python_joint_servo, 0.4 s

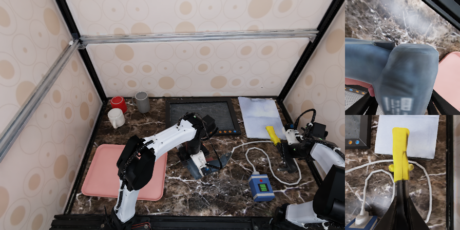R joints -25 80 48 -32 -14 -23, 305 -399 91, 48 6 -88, 5 -100 -4, 19. L joints -48 114 98 -77 5 105, 235 25 119, -10 -3 -99, -46 89 2, 77. Camera -143 84 877, 65 3 -76, 2 -100 -3
right.servo_j([-0.435, 1.402, 0.842, -0.567, -0.252, -0.409])
right.gripper.move(0.019)
left.servo_j([-0.833, 1.983, 1.705, -1.340, 0.096, 1.833])
left.gripper.move(0.077)

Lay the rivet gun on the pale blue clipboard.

right.servo_j([-0.283, 1.639, 1.056, -0.495, -0.120, -0.213])
right.gripper.move(0.000)
left.gripper.move(0.036)
